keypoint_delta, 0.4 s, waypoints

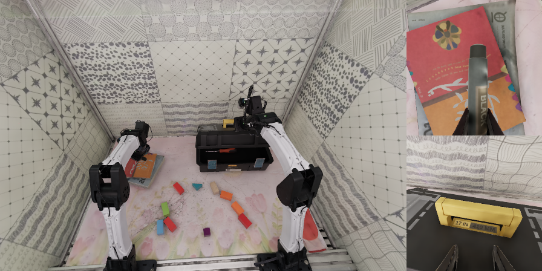R 176 574 629, -18 70 69, 98 5 21, 39. L -363 735 554, -39 89 24, 39 -8 92, 19. Camera 859, -1 72 69, 100 1 0

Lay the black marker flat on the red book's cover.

R500499500495499500504500501 L493512496483505462498498496
